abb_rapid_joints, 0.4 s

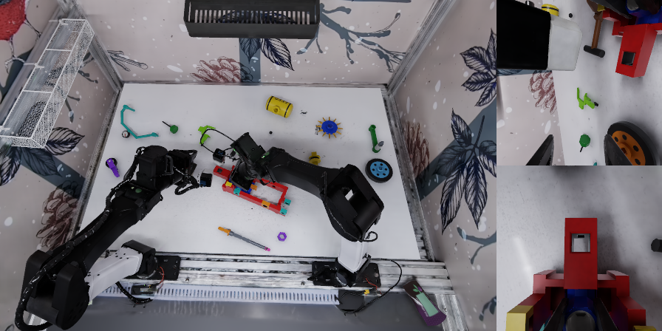R joints 47 109 74 -28 -10 -19, 287 45 61, 19 47 -87, 93 -38 0, 24. L joints -19 60 31 -4 9 87, 307 173 144, 73 -40 -55, -54 13 -83, 44. Camera -100 -22 908, 45 3 -89, 4 -100 -1
T_ROB_R: MoveAbsJ [47.0,108.9,73.8,-27.5,-9.9,-18.8], vmax, fine, tool0;
T_ROB_R: g_MoveTo 23.8;
T_ROB_L: MoveAbsJ [-18.6,60.3,31.2,-4.2,9.5,86.6], vmax, fine, tool0;
T_ROB_L: g_MoveTo 43.6;

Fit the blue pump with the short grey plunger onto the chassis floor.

T_ROB_R: MoveAbsJ [47.3,108.7,73.8,-27.3,-9.4,-18.8], vmax, fine, tool0;
T_ROB_R: g_MoveTo 34.1;
T_ROB_L: g_MoveTo 44.0;
